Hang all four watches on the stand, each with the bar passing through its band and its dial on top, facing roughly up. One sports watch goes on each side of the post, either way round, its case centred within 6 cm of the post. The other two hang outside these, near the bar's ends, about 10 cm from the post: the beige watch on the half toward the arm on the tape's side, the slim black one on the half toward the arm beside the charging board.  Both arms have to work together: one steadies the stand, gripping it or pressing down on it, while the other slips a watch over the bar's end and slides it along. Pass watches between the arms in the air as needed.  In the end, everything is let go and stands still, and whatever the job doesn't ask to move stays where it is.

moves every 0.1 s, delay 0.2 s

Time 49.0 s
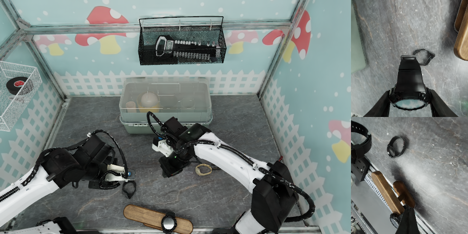C551 R489681325458589484573543553000 L447677325522592533487536408052

R497504481485524487500 L490506490510522514500
R498505480485524487500 L490507490509522514500
R498505480486524486500 L491507490509522515500
R499505478486524486500 L491507490508522515500
R499504478487525486500 L492508489508522515500
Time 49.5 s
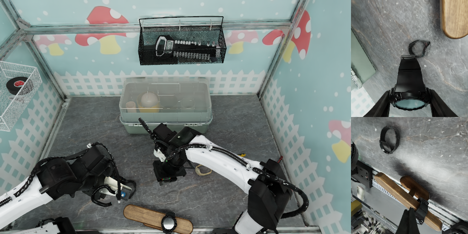C551 R487682318467592479589538524000 L444678320517591537455541421052

R500504477487525485500 L491509489507522514500
R500504477488525485500 L491509489507522514500
R500504477489525484500 L491510490507522514500
R502504477489525483500 L493510489507522514500
R503505477489525483500 L493511489506522514500
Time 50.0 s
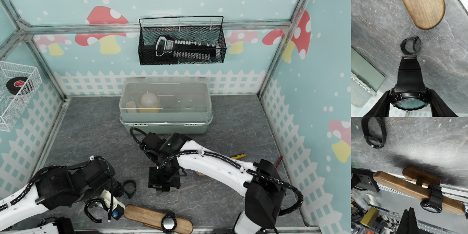C551 R484683308474593473597526495000 L443681315514590541428538442052

R504505477490525482500 L493511489506522514500
R505511480492523484500 L492511490506522514500
R505516483494520485500 L492511490507522514500
R506520489496515489500 L492511491507522514500
R507523493497511490500 L492511491507522515500
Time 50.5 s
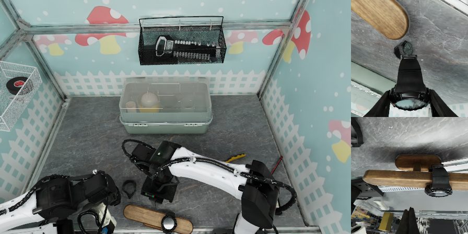C551 R483684300482593469594508468000 L442685310513589543409528469052

R506519496498506493500 L491511492507522515500
R504513499499504496500 L491511493507522515500
R504510499500502497500 L491511494507522514500
R506509498500501497500 L491511494508522514500
R506508498500500497500 L495512495507518512500
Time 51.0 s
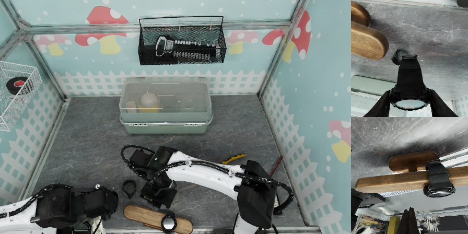C551 R483687299484593468592502460000 L441689306513588546401515500052

R506508498500500497500 L497513497505512510500
R505506499 L499512499504507507500
R503504499 L501511500504505505500
R502502500 L503510500503505504500
L503509500503504503500
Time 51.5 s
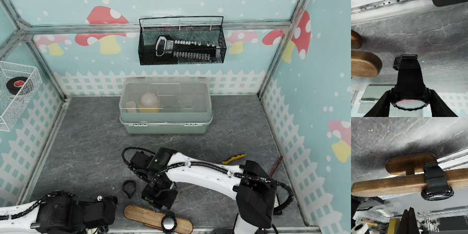C551 R485689298486594468591499459000 L440693303513587548402504519052

L503510500503504503500
L502508500503503503500
L501506501502502502500
L500503502
L499503502
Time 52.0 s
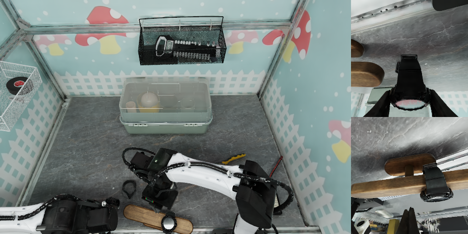C551 R485690298487594468591499460000 L442695303513586549403502524052

L498503502
L497503502
L498502502
hold
hold
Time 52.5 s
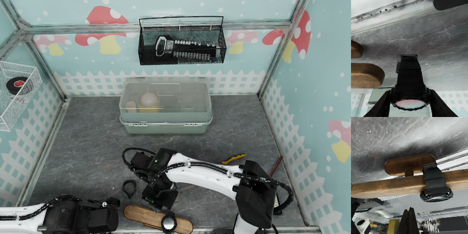C551 R485690298487594468591499460000 L442696303513586550403501525052

hold
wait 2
R499505500 L502501499499499501500
R499510500 L504501498498498501500
R498515500 L506501497497497501500
R497517500500499500500 L509498496496496499500
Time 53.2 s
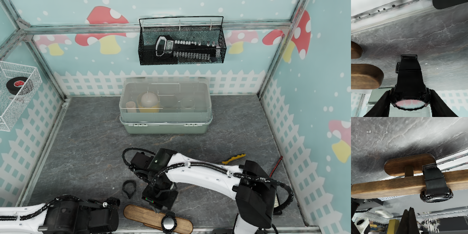C551 R485691298487594468591499460000 L442696303511586550403498525052

R496518501 L511496496496496497500
R495519501 L513494496496497496500
R496521500 L511495496497497496500
R496521500 L509495496497498496500
R496515500 L518495494497498496500
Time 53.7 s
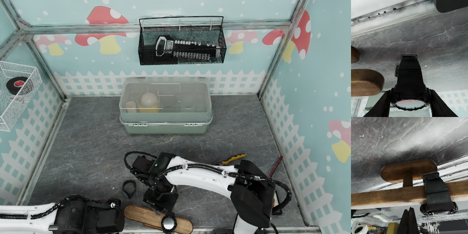C551 R486698298488594468591498460000 L444698303507587549402496522052

R495509500 L529495491497499496500
R497509500 L539495489498499496500
R497509500 L543497488498498496500
R497509500 L543496489498497495500
R497509500 L542494490498497494500
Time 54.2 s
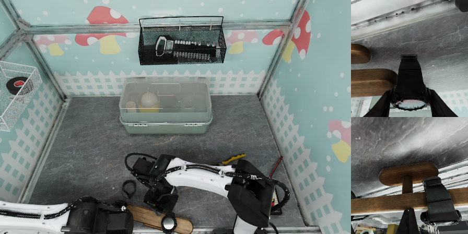C551 R486698298488594468591498460000 L452698301506587548403494523052

R497509500 L531494493498497494500
R497509500 L527495493498498495500
R497509500 L523496493498498496500
R497509500 L525496492498498497500
R497509500 L521496493498498497500
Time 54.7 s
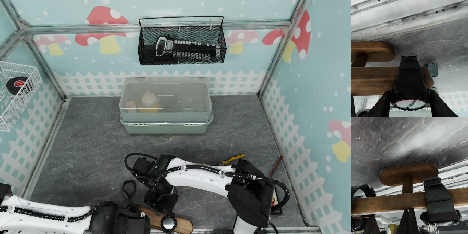C551 R486698298488594468591498460000 L464698299508587549402497522052

R497509500 L517497495497498498500
R497509500 L514498496496499498500
R497509500 L514499496495499498500
R497509500 L514500495495499499500
R497509500 L514500496494499499500
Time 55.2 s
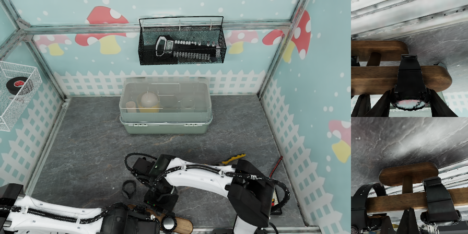C551 R486698298488594468591498460000 L469698298508587548402497521052

R497509500 L514500496494499499500
R497509500 L511500497495499499500
R497509500 L508499497496499499500
R497509500 L506499497496499499500
R497509499 L505499497496499499500
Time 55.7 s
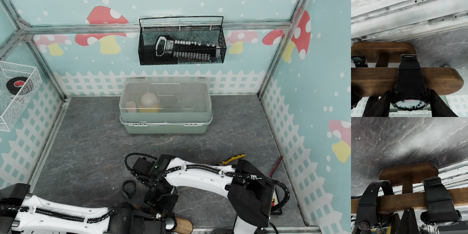C551 R486698298488594468591498460000 L473698297508589546402498521052

R497509500 L504499498497499499500
R497509500 L504499498497499499500
R497509500 L503499498
R497509499 L502499498
R497509499
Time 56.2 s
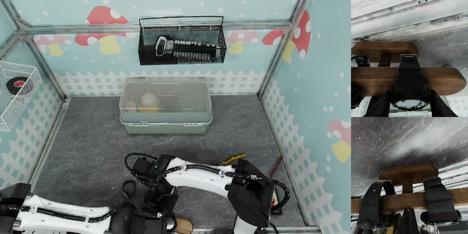C551 R486698298488594468591498460000 L474698297508590544402499520052

R497509499
R497509499
R497509500
R497509500 L499500501500500501514
R497509499 L499500501500500501512
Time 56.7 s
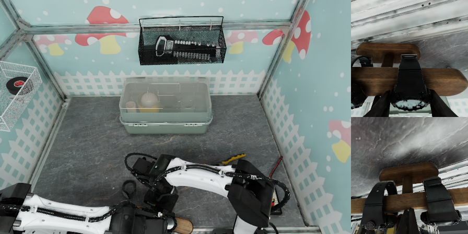C551 R486698298488594468591498460000 L474698296509590543402500521054

R497509499 L499500501500500501508
R497509500 L498501500
R497509500 L498501500
R497509499
R497493500 L495488496500499501500
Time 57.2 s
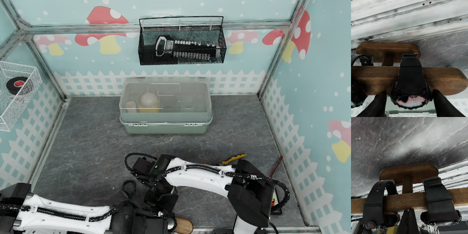C551 R486698298488594468591498460000 L474698297508590543402499520064

R497476500 L492474491499498501500
R502464504502501501500 L481472498497492504495
R509456508505504501500 L469476506495487507495
R515465506505504499500 L468486507496488507500
R525469510509507499510 L461493512494485509493
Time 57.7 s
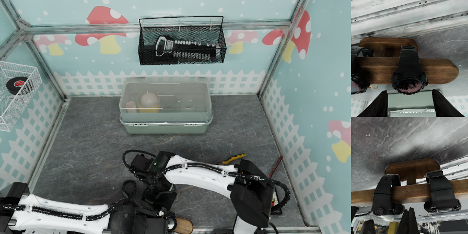C551 R484692299486594470591501459000 L472692297504591542401497515060

R531473516511511499510 L458496513493483509495
R527481514510510499508 L467496510494486506500
R531485515511512498510 L467496509493485506493
R533489516512513498510 L464497508492483507495
R538489518513516498514 L461498514491479507490
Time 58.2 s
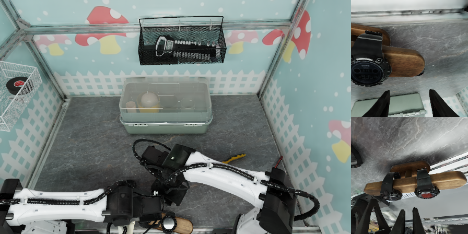C551 R493682303481597483587509452014 L460690303486593535401487496052

R540487520515517499509 L461497515491477506493
R540487519516518500514 L467498519492477504490
R541490519517519499510 L472499522492477502494
R542491520518520500515 L480501528494479500490
R543491521519521500510 L486504530495481499493
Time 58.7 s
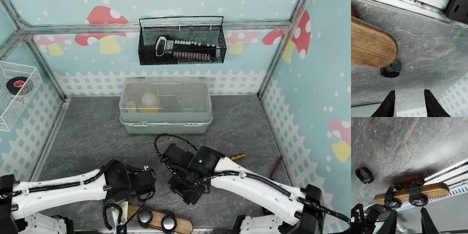C551 R507677309478598504576519438037 L446690313472594519408479466038

R542490523520521500515 L494507531495483497495
R540489524521520501510 L501508532495483495500
R530484527522517501505 L513509530494482491500
R522480531524514501500 L521510527493482489500
R501476532521506500500 L530512520491481487500
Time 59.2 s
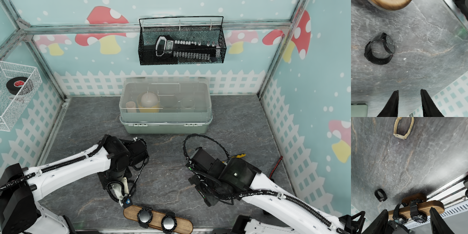C551 R523674315480593530559536428056 L442692327470595505422478442031

R485476532518499498500 L536513516490480486500
R471478526514493496500 L534519509490482487500
R463479521511489496500 L528522504491485489500
R465482515509488496500 L521522500493488491500
R471486510507490497500 L516516499496492493500
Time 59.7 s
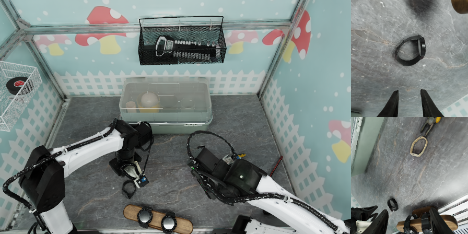C551 R518670322484588544564543437056 L452699335484598488435480427031

R477487507506492498500 L511511499498495495500
R480490505505493498500 L507508498499497496500
R483492505505494498500 L504508497498498498500
R484492504505495499500 L502509496498499498500
R485491505504495499500 L501509495
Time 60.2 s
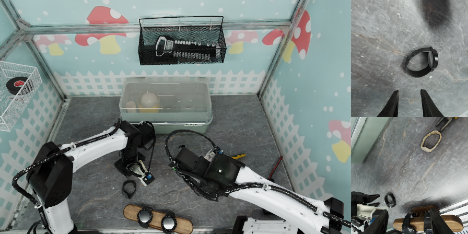C551 R511670322484589543572540444056 L455701336489599487437483424031

R485490505504496499500 L501509495
R485491505504496499500 L501508495
R487492504504496500500 L501508495
R491492504504497500500 L500508495
R493490505504499501500 L500507495497499500500
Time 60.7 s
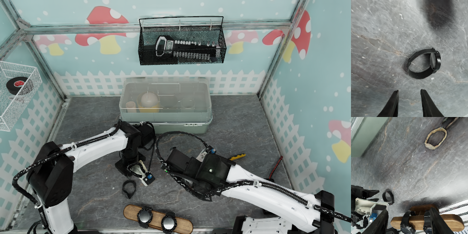C551 R507670322485589543577538448056 L456703336489599487437483424031

R494490506504499501500 L500506495
R494491506504499501500 L500506495
R495491506504499501500 L500505495
R495491506504500501500 L500504495
R496492505503500501500 L500503497
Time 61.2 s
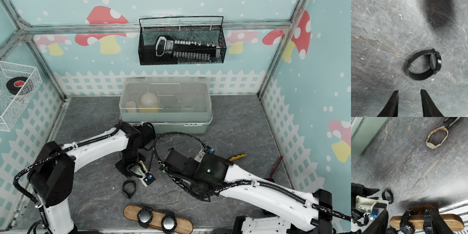C551 R507670322485589543577538449056 L456703336489598486437482424031

R497495503 L500502498
R498498502 L500501500
hold
hold
hold
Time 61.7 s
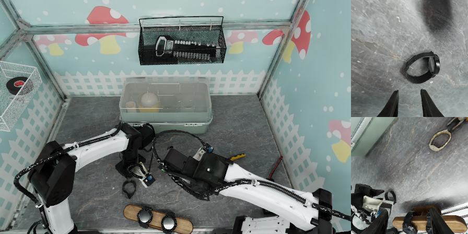C551 R506668323484588545577539450056 L456704335489598484438481424031

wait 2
L499509501
L499519502501501500500
L498525501502502500500
L499525502502502500500
L501519504503503499500
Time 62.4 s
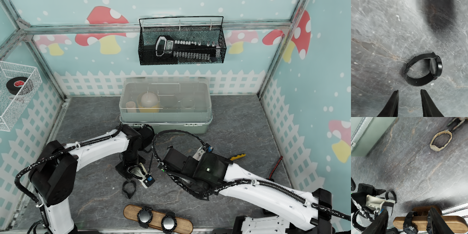C551 R506668323484588545577540450056 L455709334489598484438480424031

L502511506504503499500
L502509505503503499500
L501509504503502500500
L500510503502502500500
L499511502
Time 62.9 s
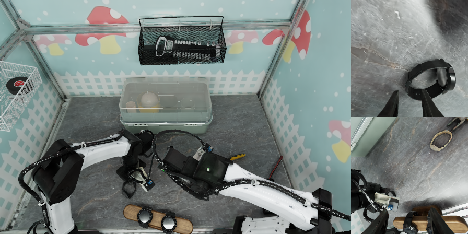C551 R506668323484588545577540450056 L455714335490598485438482424031

L499510502
L499509502
L499507502
L499504502
L499502502
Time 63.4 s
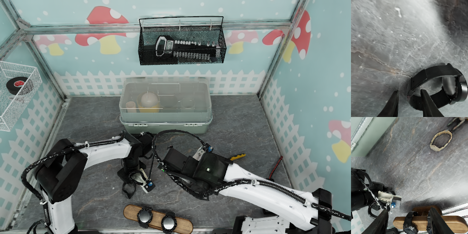C551 R506668323484588546577540450056 L455718335490598485438482424031

L499500502
L498500501
L498500501
L498500501
hold
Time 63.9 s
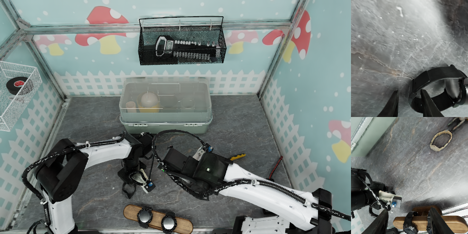C551 R506668323484588546577540450056 L455718335490599486437483424031

hold
hold
hold
hold
hold
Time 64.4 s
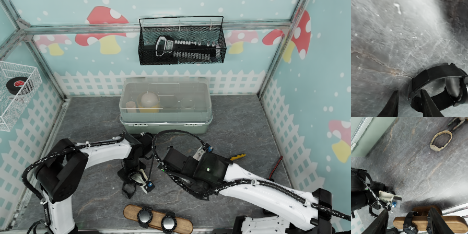C551 R506668323484588546577540450056 L454719335489599487437483425031

hold
L500500500500500500495
L500500500500500500495
L500500500500500500492
L501500500500500500492
L501500500500500500492
L500500500500500500492
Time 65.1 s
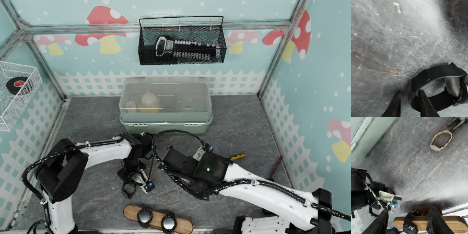C551 R506668323484588546577540450056 L454719335489599487437483425020

L500500500500500500492
L500500500500500500493
L500500500500500500495
L500500500500500500495
L500500500500500500495
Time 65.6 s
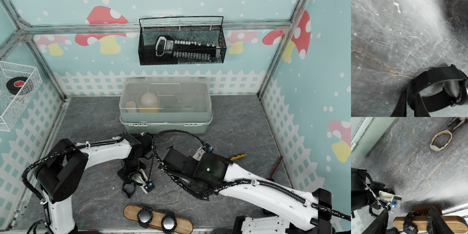C551 R506668323484588545577540450056 L454719335489599487437483425007

L501500500500500500495
L500500500500500500495
L500500500500500500506
R494497501507498497500 L501489500
R488494502514496494500 L501478500
R476497500519494493500 L503470499499495497500
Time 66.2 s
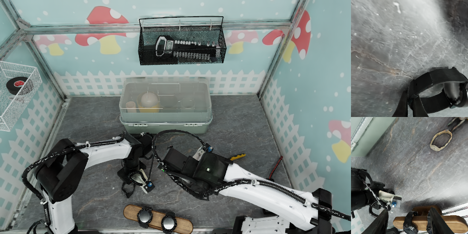C551 R504668322484587546579540453056 L454718335489598486437482425007

R469499502522495494500 L506463498498489494500
R469502502521498497500 L509468496496483490500
R471504503519501500500 L511475495494478487500
R474506504518504503500 L513482495492476486500
R476510505519505505500 L516486494492475485500
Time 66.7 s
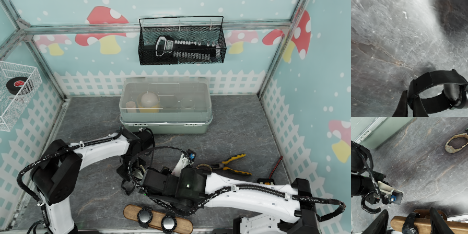C551 R491670318483578561585543469056 L456712336497598483446484417007

R478514508519507507500 L518486495491475485500
R479515511519508509500 L520485496492475484500
R484513518515508509500 L521484499492475483500
R489512523512506507500 L522484500492475483500
R496506519508505505500 L523482501491476482500
